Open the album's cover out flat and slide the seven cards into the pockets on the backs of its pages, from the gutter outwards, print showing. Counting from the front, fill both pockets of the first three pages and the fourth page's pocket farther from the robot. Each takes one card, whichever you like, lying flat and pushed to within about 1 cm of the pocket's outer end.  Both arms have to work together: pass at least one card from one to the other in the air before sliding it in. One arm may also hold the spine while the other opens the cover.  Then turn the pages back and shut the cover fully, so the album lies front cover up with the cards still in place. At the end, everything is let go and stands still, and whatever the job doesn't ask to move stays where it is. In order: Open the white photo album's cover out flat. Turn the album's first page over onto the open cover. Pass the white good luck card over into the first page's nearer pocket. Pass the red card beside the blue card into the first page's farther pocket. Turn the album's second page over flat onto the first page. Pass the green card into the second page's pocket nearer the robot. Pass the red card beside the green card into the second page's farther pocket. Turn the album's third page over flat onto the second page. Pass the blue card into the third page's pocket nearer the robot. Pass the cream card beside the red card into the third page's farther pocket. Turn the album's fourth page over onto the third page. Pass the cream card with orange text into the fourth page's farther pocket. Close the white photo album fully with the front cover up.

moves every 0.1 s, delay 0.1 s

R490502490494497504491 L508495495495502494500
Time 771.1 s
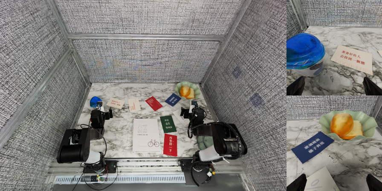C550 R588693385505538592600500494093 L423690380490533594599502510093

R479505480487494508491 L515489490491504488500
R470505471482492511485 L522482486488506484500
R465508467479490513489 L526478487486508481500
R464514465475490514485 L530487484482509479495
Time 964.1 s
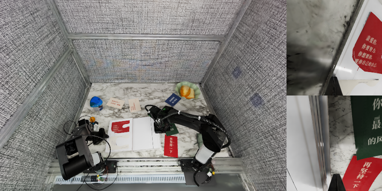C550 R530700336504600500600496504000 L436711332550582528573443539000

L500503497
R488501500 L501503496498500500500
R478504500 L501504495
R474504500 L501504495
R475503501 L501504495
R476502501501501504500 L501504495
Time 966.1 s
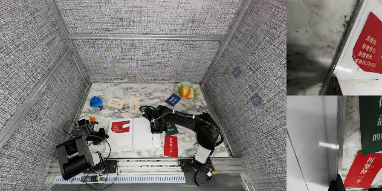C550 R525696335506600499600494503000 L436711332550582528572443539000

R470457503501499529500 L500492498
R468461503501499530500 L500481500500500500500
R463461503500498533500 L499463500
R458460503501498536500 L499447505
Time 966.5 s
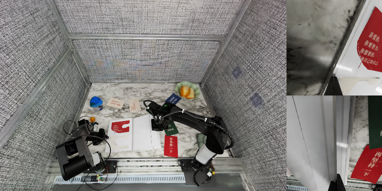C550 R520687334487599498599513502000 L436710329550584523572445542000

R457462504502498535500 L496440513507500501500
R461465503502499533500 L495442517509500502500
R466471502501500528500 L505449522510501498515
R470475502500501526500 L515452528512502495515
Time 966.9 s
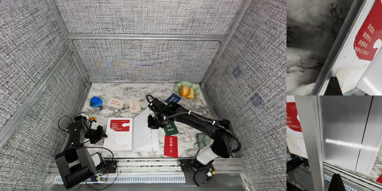C550 R507677334455589496589545504000 L437697328551584520572446543002

R474478504501502522500 L519456533514501493512
R485483504502502515500 L522453538516499490516
R493485505502502510500 L523450542517498489515
R499488505503502506500 L522449542518498489508
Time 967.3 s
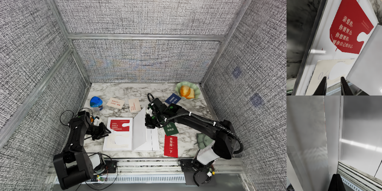C550 R499674334440580495580560502000 L443690330556581517571442540026

R502491504503502504500 L524447543519499488516
R504492504503502503500 L526446544519499487516
R505493503503502502500 L525447544519499487508
R505494503502502501500 L526445545520499486515
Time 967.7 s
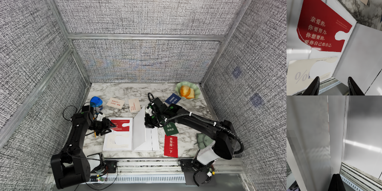C550 R498672334437578496577563503000 L452680336564575519566434537045

R504496503 L526445544520499486515
R503500503 L526445543520500486508
R502502502 L519451538519499488500
R502502502 L516453535518499489516
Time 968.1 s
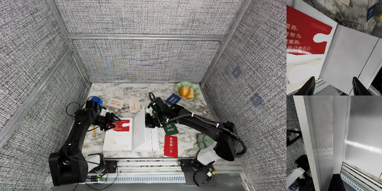C550 R498671334436577496577564503000 L458674342569568522560428535060

R502502502 L515454532518500490516
R501501502 L516453532519501490508
L515454531519501490500
L513456529519501491500
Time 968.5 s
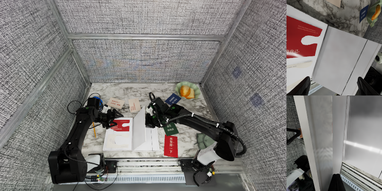C550 R499671334436577497577564503000 L461671345572565523557425534075

L512457527518501491500
L512457526518501492500
L512457526518501492500
L511457526519501492500
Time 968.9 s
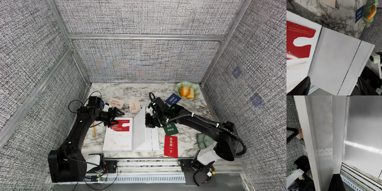C550 R499671334437577497577563503000 L463669346574563524555423534075

L510458525519501492500
L508460523518502493500
L507461522518502493500
L506462521518502494500
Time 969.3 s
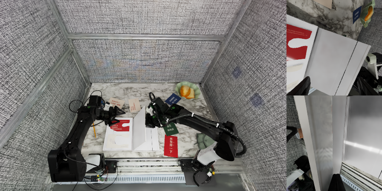C550 R499671334437577497577563503000 L464667348575562525553422533075

L506463519517502494500
L506463519517502494500
L505467517516502495500
L504477513513501496500
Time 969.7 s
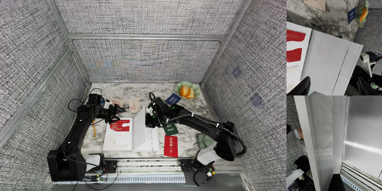C550 R499671334437577497577563503000 L465662351577557529551418527075

L502487508509501498500
L501492505506500499500
L500496503503500500500
L499499502
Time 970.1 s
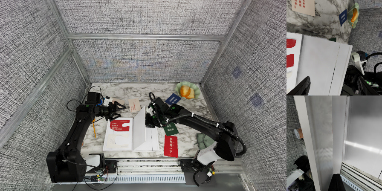C550 R499671334437577497577563503000 L466658353578553532549415521075

hold
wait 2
R488500491500500506500
R475500483500501511500
R470499479500501514500
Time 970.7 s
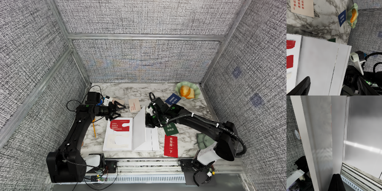C550 R498672334436577498577564501000 L466658353578553533549415520075

R460495479501501516500
R454490485503501517500
R458489491503502516500
R456495493502502514500
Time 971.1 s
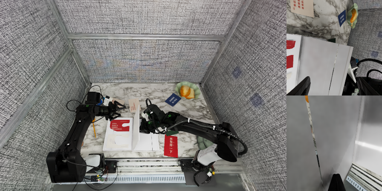C550 R487673326426568496568574501000 L466658353578553533549415520075

R454503494501502512500
R457507494501501510500
R470503496502501508500
R483496500502501506500
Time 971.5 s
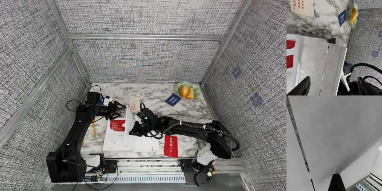C550 R477676324422563496563578500000 L466658353578553532549415520075

R491493502503501505500
R494496500502500504500
R494497500502500503500 L501507501497500507500
R495498499502500503500 L502513502495500514500
